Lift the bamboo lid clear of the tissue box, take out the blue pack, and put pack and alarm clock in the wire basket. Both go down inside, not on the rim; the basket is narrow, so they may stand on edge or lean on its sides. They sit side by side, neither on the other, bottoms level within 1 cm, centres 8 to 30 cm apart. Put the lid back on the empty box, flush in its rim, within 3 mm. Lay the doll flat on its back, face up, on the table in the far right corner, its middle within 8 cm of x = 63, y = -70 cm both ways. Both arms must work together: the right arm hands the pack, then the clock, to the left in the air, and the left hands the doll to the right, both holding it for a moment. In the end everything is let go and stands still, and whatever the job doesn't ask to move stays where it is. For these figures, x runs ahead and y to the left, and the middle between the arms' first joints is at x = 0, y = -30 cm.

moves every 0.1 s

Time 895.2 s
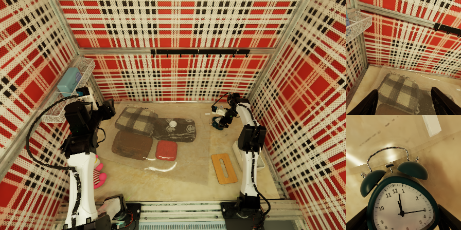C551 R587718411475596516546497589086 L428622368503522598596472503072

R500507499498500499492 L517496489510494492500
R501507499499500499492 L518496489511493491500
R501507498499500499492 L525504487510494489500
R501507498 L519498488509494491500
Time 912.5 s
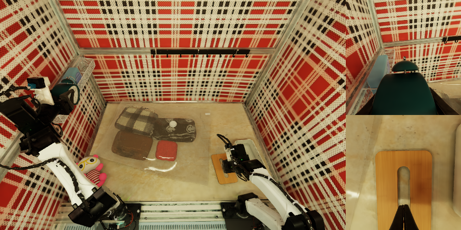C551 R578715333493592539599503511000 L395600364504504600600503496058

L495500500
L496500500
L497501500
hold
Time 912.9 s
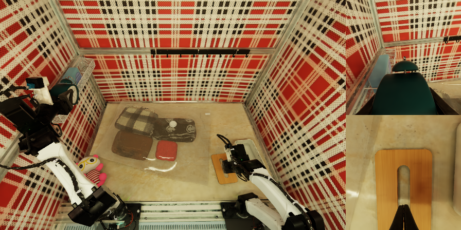C551 R578715333493592539599503511000 L394600364504504600600503496058

hold
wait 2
R500504501 L490500498500499502490
R500510501 L479501496500498503490
R500517502 L467504495499496504490
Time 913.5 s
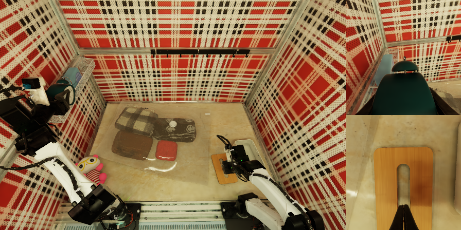C551 R578717332493592538599503511000 L390600362501504600600504499058

R500520504 L461507495499496504490
R499519506 L466512497497496504490
R499517509503500500500 L472516498495497504490
R498513510504500501500 L484521502491499503490
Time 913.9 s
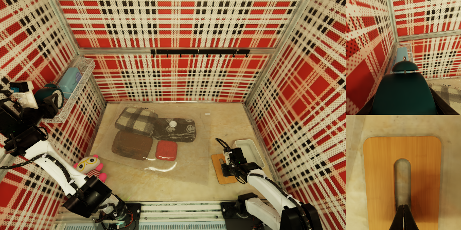C551 R579724331494593536599502511000 L377605361495508600600507505058

R498511510504500501500 L492526504488500502490
R498508509504500501500 L497529505487500500490
R498506508504500501500 L498533505486499499490
R498505507503500501500 L499532506487499499490
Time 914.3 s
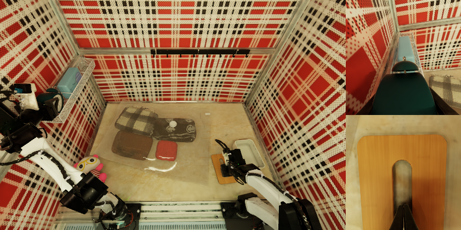C551 R579727331494592538599502511000 L375611362494519598600509504058

R498504507 L500529505489499499490
R499503506 L500524504492499499490
R499503504 L500519503494499499490
R499503502500500500514 L500514503496499499490
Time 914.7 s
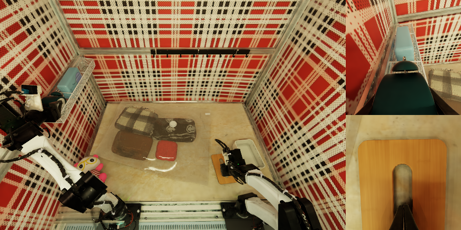C551 R579727333494592539599502511002 L375616363494526596600509504058

R499503501500500500509 L500512503497499499490
R499503501500500500506 L500511503497500499490
R500503500 L500510503
R500503499 L500510503
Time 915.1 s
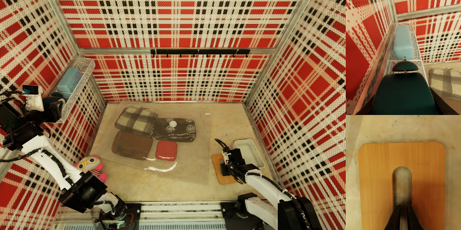C551 R579727334494591540599502510009 L375617363494527596599509504058

R500502499 L500509503
R500503498 L500508502
R500503498499500500515 L499508502
R500502498499500500515 L498508501
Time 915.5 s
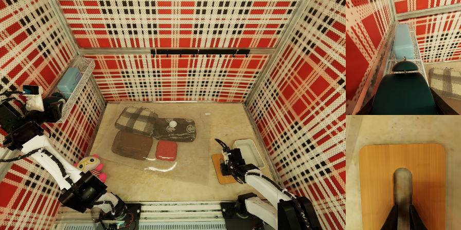C551 R579727334494591541599502510015 L375617363494527596599510504058

R500503497498500500509 L499507501
R500503496498500500508 L499507501
R500502497498500500508 L499507501
R500502497499500500508 L499507500499499498514
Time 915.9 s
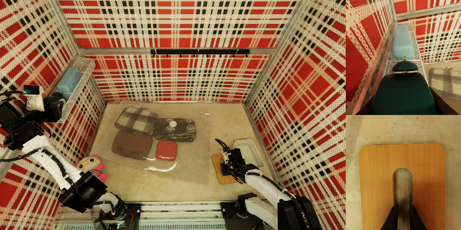C551 R579727334494591541599502510015 L375617363494527596599510503059

R500502497498500500508 L499507500498499498514
R500502497499500500508 L499505499498499498511
R500502497498500500508 L500504499499499497500
R500502497499500500508 L501503499499500497500
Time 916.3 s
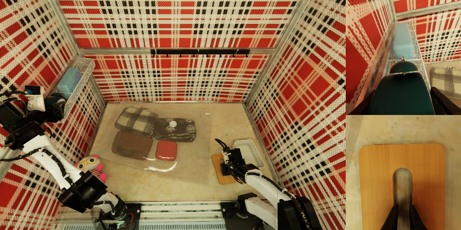C551 R579727334494591541599502510015 L375618364494527596599512503070

R500502497498500500508 L501503499499500497500
R500490497498500500508 L501503499499500497500
R500478496498500500508 L502503499499500497500
R500464496498500500508 L502497494501500497500
R500451499500500501508 L503491489502500497500
R499450503502500501508 L503489486503500497500
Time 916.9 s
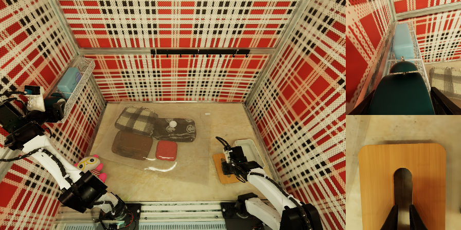C551 R579719333495592538599502510015 L375618363494527596599510503070

R504448501502499501508 L506479477505500498500
R509447497500499500508 L509470470507500499500
R521450496501499500508 L519467466505499501500
R529456496502498500508 L531465466503499504500
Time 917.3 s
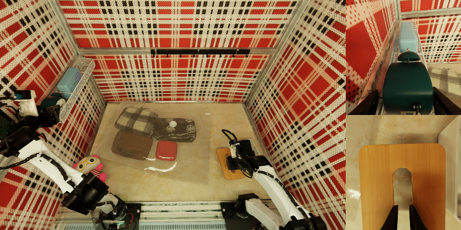C551 R584705334495592539600502507015 L375617355492528596600502508070

R525471494501497500508 L533465474503501507500
R526480493501494500508 L538469476500500508500
R528483496502492500508 L540477477496498508500
R536482499504493500508 L542485477493495507500
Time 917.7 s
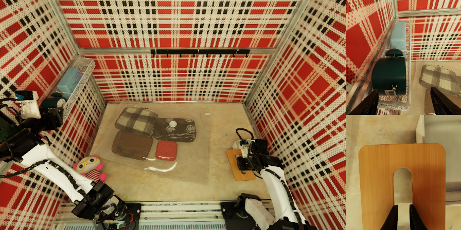C551 R596703330497593536600502503015 L384613349489532594599501511070

R537481502505492499508 L544491477490494508500
R536481504505490499508 L542495476489493508500
R536482504505490499508 L538497476488491508500
R523483506506490499508 L523496481492493507500
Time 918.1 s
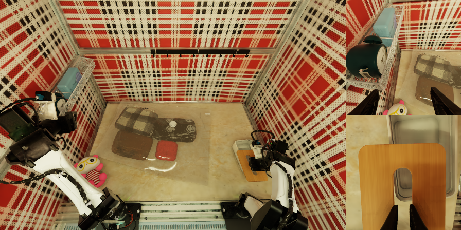C551 R610702329496594534600503502015 L399615343485545588599504514070

R523483506506490499508 L516502483492491507500
R527482506507491499508 L512508484492489506500
R538481505506493499508 L516513486491489506500
R536484507507493498508 L512520487490487506507
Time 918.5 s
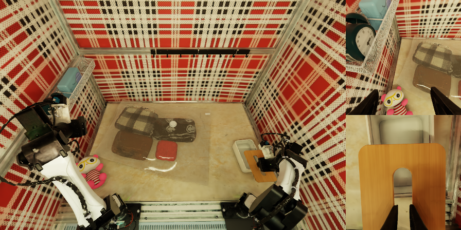C551 R620701328495594535600504504015 L406622340480557579598508520072

R530486510507492498508 L504525488490485506507
R523488511508492498508 L497526491491484505500
R517490517509494497508 L494526493492483505500
R511493521510495497508 L493525494493483506500
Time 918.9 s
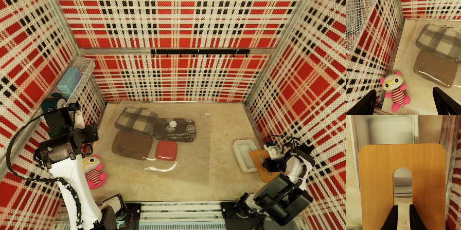C551 R627703329493593536600505507015 L409636337472571565595513528077

R507494523511496497508 L495523495494484506500
R503496521510497498508 L495524494495484506507
R498498520509497499508 L495524495495484505507
R495498519508497500508 L496524496496484505500
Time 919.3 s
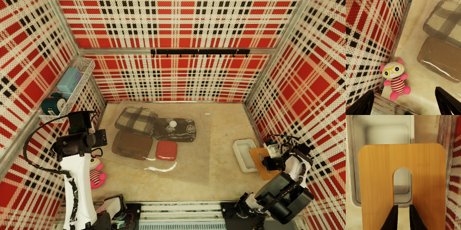C551 R628705333494591540600503510015 L411650335463579549591520536083

R496495516507498500508 L496524497496484505500
R498493512507499500508 L497527498495484504500
R499491510506500500508 L496527498494485503500
R499491508505499500508 L495530497494485503505
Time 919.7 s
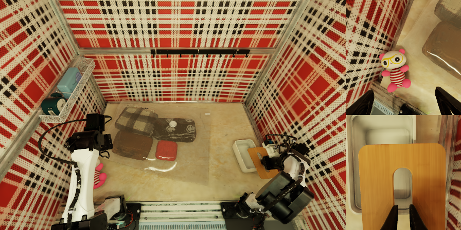C551 R628706335494591542599502510015 L412662333457584533586527544084

R499490508505499500508 L495531495493485503505
R498490508505499500508 L495531494494486503500
R499490507505499500508 L493530492494487503500
R500491506504499499508 L491531489494487503500
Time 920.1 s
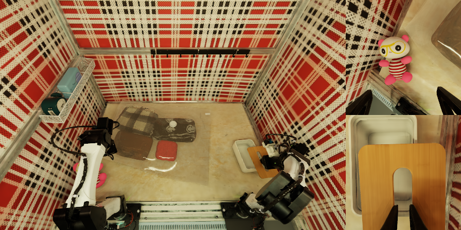C551 R627705336492590543599504511015 L412675329453587515579534551087

R501492504503500499508 L490532488494488503500
R502493503502500498508 L489532488494489503500
R502494502502500498508 L488528490496489503500
R502496502501500498508 L487523492498490503500
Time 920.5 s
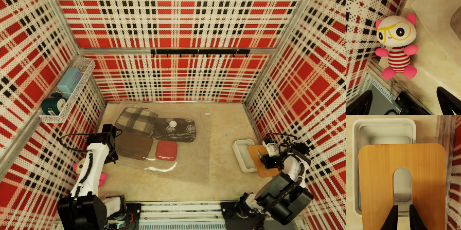C551 R627703336493589546599502511015 L410687322452588499574541554087

R501498501500500499508 L488517496500492503500
R501500500500500500508 L490512499501494503500
R501501499499500500508 L491509501501496503500
R501501499499500500508 L492507502501496503500
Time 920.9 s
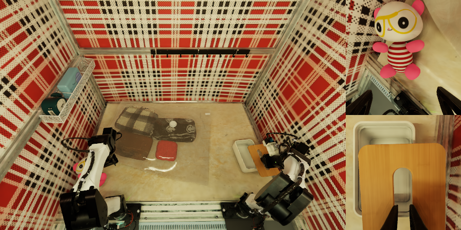C551 R627703337494589546599502511015 L409692319452587492570544556087

R501501499499500500508 L492506502501497503500
R501501499499500500508 L492505502502497503500
R500502498499500500508 L492505502502497503500
R500502498499500500508 L492505502502497503500
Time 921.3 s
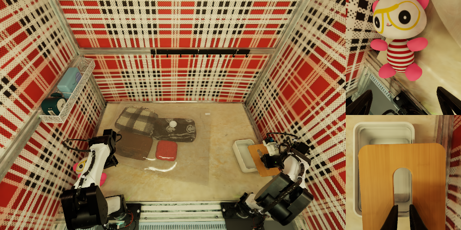C551 R628702337494588546599501511015 L408695318452587488569545557087

R500502498499500500508 L492505502501498503500
R500502498499500500508 L492503502502498503500
R500502498499500500508 L493500504503499503500
R500502498499500501508 L494498505503499503500
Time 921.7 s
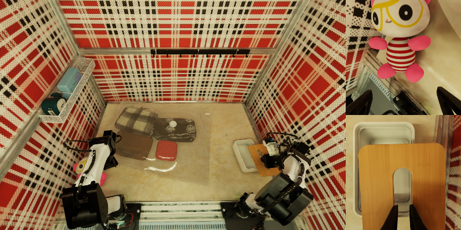C551 R628702337494588546599501511015 L408697317452587486568546557087

R499502499499500501508 L494497506503499503500
R499502499499500500508 L494497505503499503500
R499502499499500500508 L494496505503500503500
R500502499499500500508 L495496505503500502500
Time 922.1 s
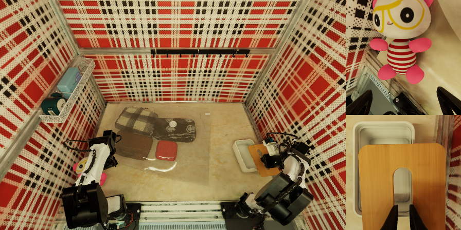C551 R628703337494589546599501511015 L407697318451586487567547558087

R500502499499500500508 L496497504
R500502499499500501508 L498497503
R500501499500500500508 L499497502
R500501499500500500508 L500498502
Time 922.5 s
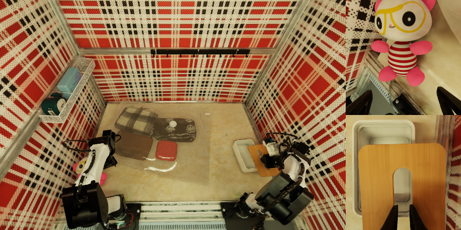C551 R628703337493589545599502511015 L406697318451586487566547559087

R499500500500500500508 L500498501
R499500500500500500508 L500498501
R499500500500500500508 L500498501
R500500499500500500508 L500498501
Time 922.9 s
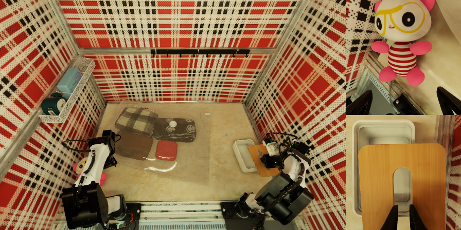C551 R628703337493589545599502511015 L406697318451586488567546558087

R500500499500500500508
R500500499500500500508
R499500500500500500508
R499500500500500500508
R499500500500500500508
R500500499500500500508
R496500506501501499508 L497504500499499499500
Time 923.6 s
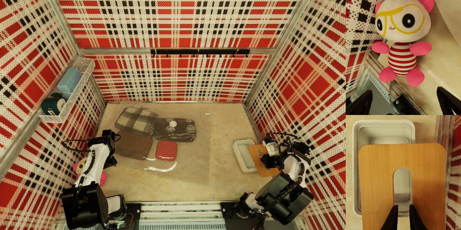C551 R628703337493589545599502511015 L406696319450586488567546559087

R491500512501501498508 L493508500499497498500
R486500521502501496508 L488514500498497497500
R485499528504502494508 L486521500498497497500
R487500531505504493508 L487528500497499496500
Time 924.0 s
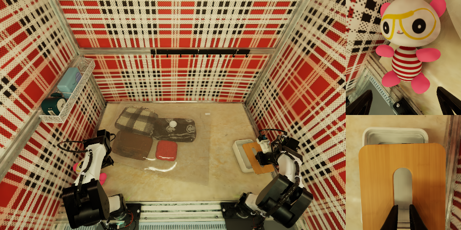C551 R621704342494589545599499515015 L401698318451586486563546563087

R489500533505505492508 L488534497497500496500
R494502530505506493508 L490537496497501496500
R498503526505506494508 L490537497498502496500
R504507519505506495508 L492534499499502497500
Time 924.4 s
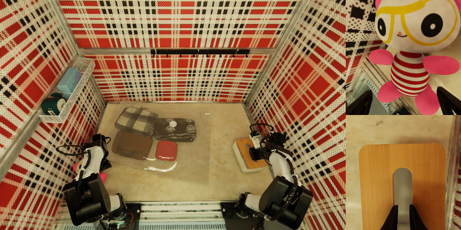C551 R616705349499588547599494514015 L396706316453586484563546563087

R506510514504505497508 L492533499499502497500
R506510511503504498508 L493531499500502497500
R506506510503503498508 L494530499500502497500
R505502509503502498508 L496526499500502497500
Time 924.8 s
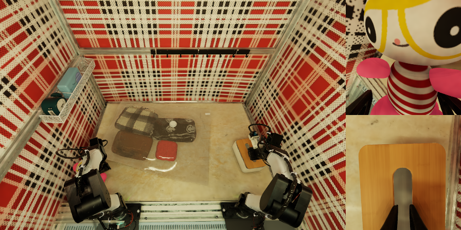C551 R617708350501588548599493511015 L393713315453587484563546562087

R504500508503502498508 L498523500499502497500
R503501507502502498508 L500518500499502497500
R502501507502501499508 L502515499499502497500
R503501506502501499508 L504514498499501497500
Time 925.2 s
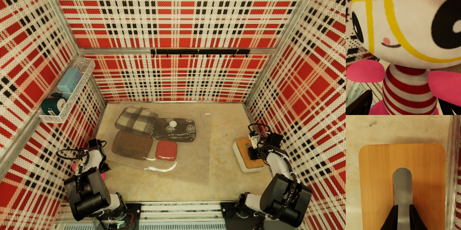C551 R617708351502587548599492510015 L392715316452587485564546562087

R503500505502501499508 L505513497499501497500
R502500504501501499508 L505513497498500497492
R501500502500500500508 L505512496498500497492
R500500501500500500508 L505510496498500497484
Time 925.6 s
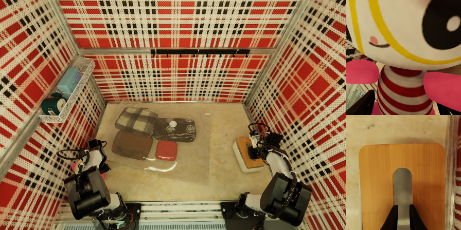C551 R618709352503587549599491510015 L392716316453587485564546562078

R500500500500500500508 L504507496499500498484
R500498501500500500508 L504504497499500498484
R500499500500500500508 L503504498499500498484
R500499500500500500508 L504504499500500498484
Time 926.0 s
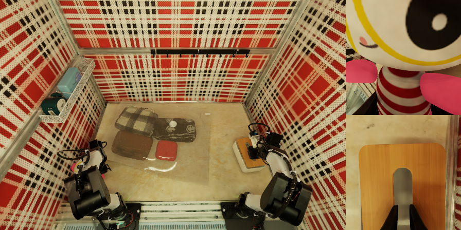C551 R618709352503587549599491509015 L391717315452586484564547561061

R500499500500500500508 L504504499500500498484
R500499500500500500508 L505505500500500497484
R500499500500500500508 L506505500501500496484
R500499500500500500508 L507506501501500496484
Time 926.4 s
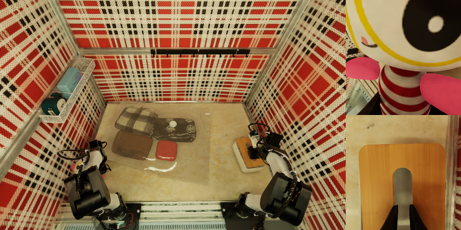C551 R618709352503587549599491509015 L391716315451585483563549561055

R500499500500500500508 L507506501501500496492
R500499500500500500508 L507506501501500495492
R500499500500500500508 L507506502501500495492
R500499500500500500508 L507506502501500495490
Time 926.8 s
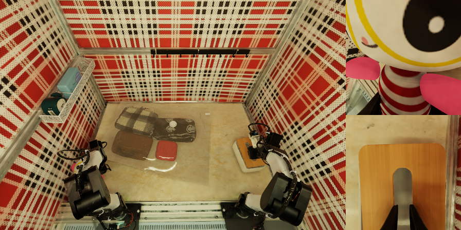C551 R618709352503587549599491509015 L391716315450585483563549560055

R500499500500500500508 L507506502502500496490
R500499500500500500508 L507506502502500496490
R500499500500500500508 L507506502501500496490
R500499500500500500508 L507506502501500495490
R500499500500500500508 L507496502501500495490
R500499501500500500508 L507487502502500495490
R500499501501500500508 L509472503502500496490
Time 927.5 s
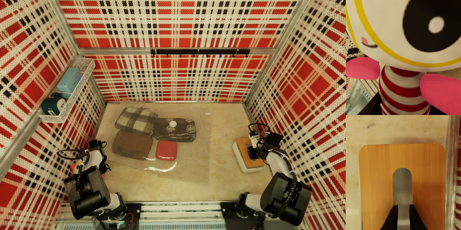C551 R618709352503587549599491509015 L391716315452586483564548560055

R500499501501500500508 L511459504502500496490
R500499501501500500508 L509460503
R500499501501500500508 L507456504
R500499501501500500508 L508458502
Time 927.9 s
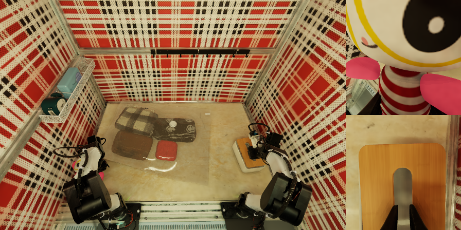C551 R618709352503587549599491509015 L395707316457589483567544561054

R500499501501500500508 L508458502501499503490
R500499501501500500508 L506460502502499504490
R500499501500500500508 L503467501502499504490
R500499501501500500508 L502471500502499504490
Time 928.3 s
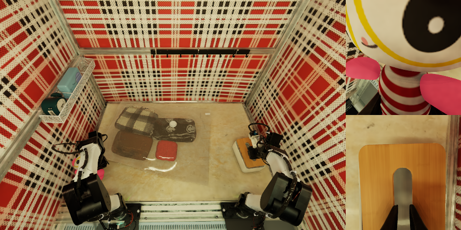C551 R618709352503587549599491509015 L398700316458589482567544560054

R500499501500500500508 L502473501502499504490
R500499501500500500508 L502473502503499505490
R500499501501499499508 L501473503503499505490
R500499501500499499508 L500474503503499505490
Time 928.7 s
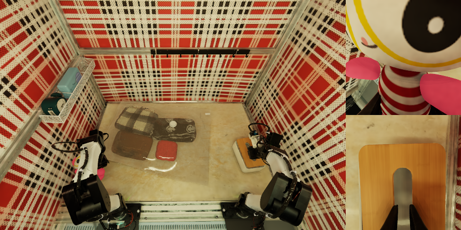C551 R618709352503587549599491509015 L399697317458589481567544560054

R500499501500499500508 L500474503503499505490
R500499500500500500508 L500475503503500505490
R501499500500500500508 L499478502503500505490
R500500500500500500508 L498481501503500505490
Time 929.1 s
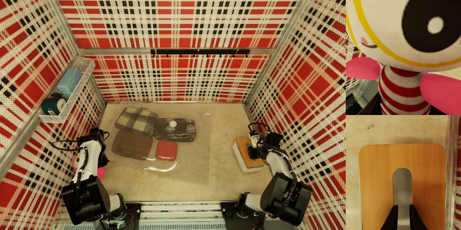C551 R618709352503587549599491509015 L400695317458589481567544560054

R500500500500500500508 L497483501503500505490
R500500499500500500508 L496483502504500505490
R500500500500500500508 L496483503504500505490
R500500499500500500508 L496483503504500505490
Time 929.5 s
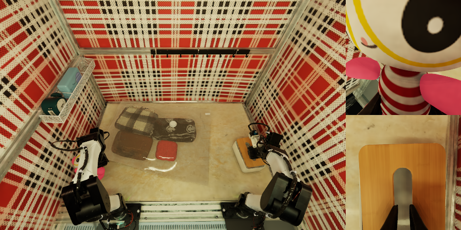C551 R618709352503587549599491509015 L400694317458589482567544560054

R500500499500500500508 L496485503503500505490
R500500499500500500508 L496489501502500504490
R500500500500500500508 L496495499500500503490
R500500500500500500508 L497498499
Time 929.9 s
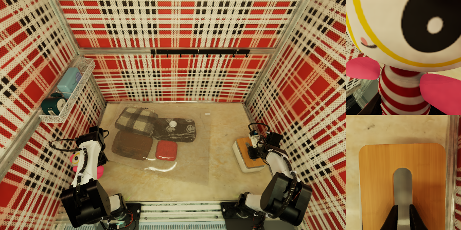C551 R618708352503587549599491509015 L400691317455588484565544561054

R500500499500500500508 L498499500
R500500500500500500508
R500500500500500500508
R500501499500500500508
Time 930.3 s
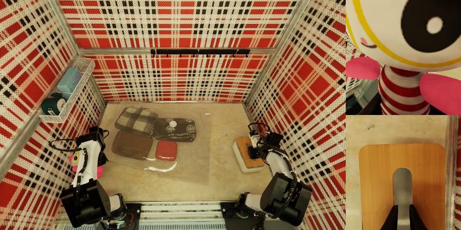C551 R618708352503587549599491509015 L399690317454588484565545561054

R500501499500500500508
R499502498499500500508
R498503496498500501508
R497505493497500502508
R496506490495500502508
R496506490495500502508
R495506490495500503508
R496506490495500502508
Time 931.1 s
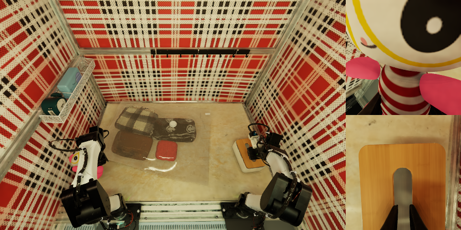C551 R617709351502588547599493509015 L399690317454587484565545561054

R496505492496500502508
R497504494497500502508
R498503495497500501508
R498503495497500501508
R498503495498500501508
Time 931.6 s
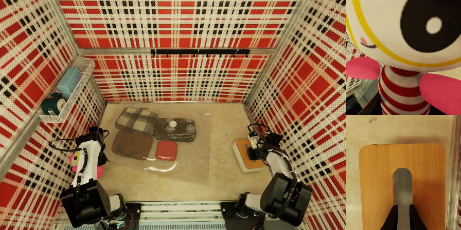C551 R617710350501589546599494510015 L399690317454587484565545561054

R498503495498500501508
R498503496498500501508
R498503496498500501508
R499502497499500501508
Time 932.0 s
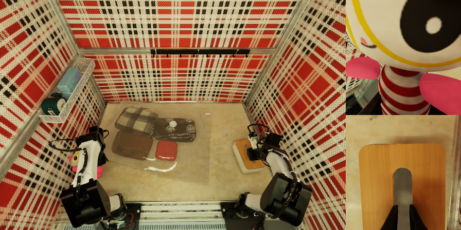C551 R616710349501589545599494510015 L399690317454587484565545561054

R499502498499500500508
R500501499500500500508
R500501499500500500508
R500501499500500500508
R500501499500500500494
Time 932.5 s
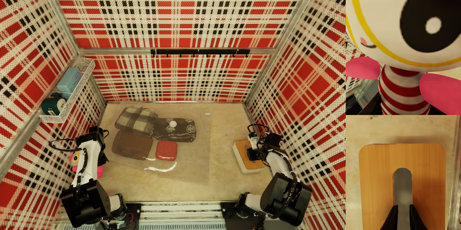C551 R616710349500590544599495510015 L399690317454587484565545561054

R500501499500500500494
R500501499500500500495
R500502499
R500503499
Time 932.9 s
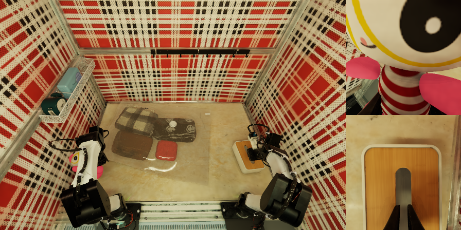C551 R616710349501589545599494510010 L399690317454587484565545561054

R500500500
R500500500
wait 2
R500490501 L512499505501499497490
R500481502 L523498511503498495490
R499470500502499498506 L535497516504497492490
R499462499504498496506 L542498514503496489490
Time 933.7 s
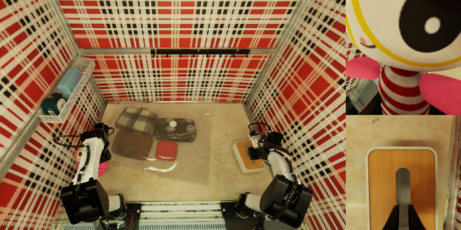C551 R616705349501589545599494510014 L406689323457590489567540562054

R498465496503498496500 L540500510502494489490
R496468491503496495512 L541500508501493488490
R495470486503495493512 L542500508501493488490
R493469483504494492506 L544499509501493488490
